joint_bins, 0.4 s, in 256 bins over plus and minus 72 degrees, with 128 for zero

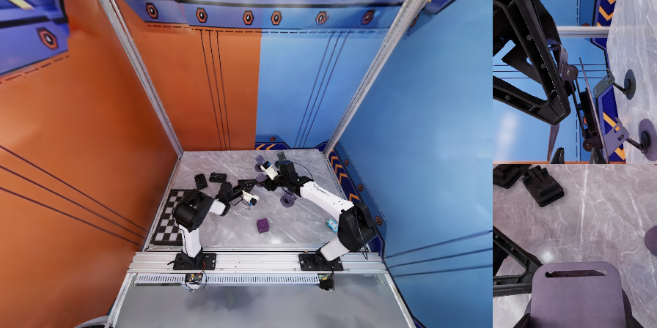R joints 28 92 66 -17 -17 -11, 370 -45 169, 47 61 -64, 76 -64 -5, 59. L joints -29 109 38 70 28 91, 368 13 154, 55 -83 0, 1 0 -100, 18. Camera -114 55 885, 64 0 -76, 0 -100 0

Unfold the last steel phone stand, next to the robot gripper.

128 128 128 128 127 128 116 128 128 128 129 128 128 48
